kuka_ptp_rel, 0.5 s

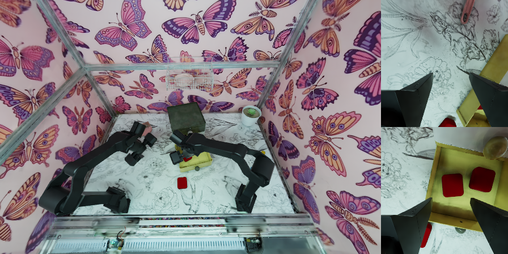R joints 55 96 69 -46 10 28, 235 -23 106, 32 14 -94, 42 -91 1, 60. L joints -21 75 51 -47 0 -69, 258 205 106, 30 -12 -95, 70 -65 30, 59. Camera -133 -50 799, 63 0 -77, -1 -100 -1

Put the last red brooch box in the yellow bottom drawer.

R: PTP_REL {A1 21.03, A2 2.67, A3 -0.34, A4 -8.18, A5 7.25, A6 37.42}
R: GRIP(70.8)
L: GRIP(60.0)
